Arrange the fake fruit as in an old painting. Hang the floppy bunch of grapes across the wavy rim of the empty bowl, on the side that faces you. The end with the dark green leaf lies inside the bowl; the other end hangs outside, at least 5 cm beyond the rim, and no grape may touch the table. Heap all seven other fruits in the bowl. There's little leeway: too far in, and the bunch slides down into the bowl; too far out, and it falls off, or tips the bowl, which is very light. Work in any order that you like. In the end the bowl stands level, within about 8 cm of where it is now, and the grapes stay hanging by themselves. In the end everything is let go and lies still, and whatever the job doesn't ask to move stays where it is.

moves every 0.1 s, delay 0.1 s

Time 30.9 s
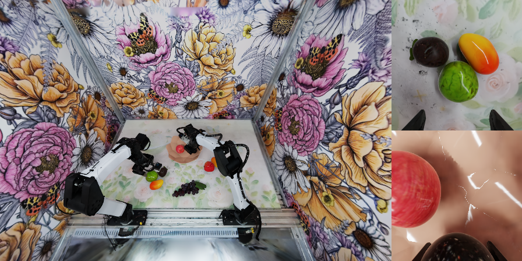C550 R492715385478594528564492577057 L432694337517598493472497404071

R497503506
R497503505
R497502505
R498501504
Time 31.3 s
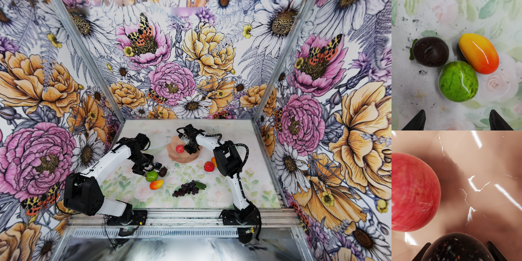C550 R491716386478593528562491578057 L432694337517598493472497404071

R499500503
R500500502
hold
hold
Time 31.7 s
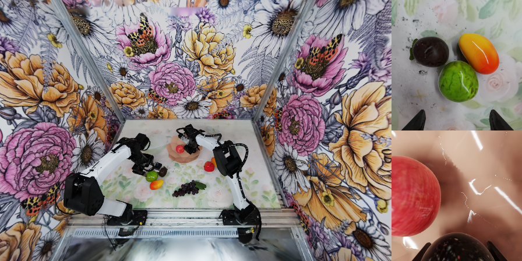C550 R491716386477593528562491578057 L432694337517598493472497404071

R500499501501500500514 L500516499500500501523
R500499501500500500514 L500531498500500501523
R500499501500500500513 L500542499500501501512
L502543504
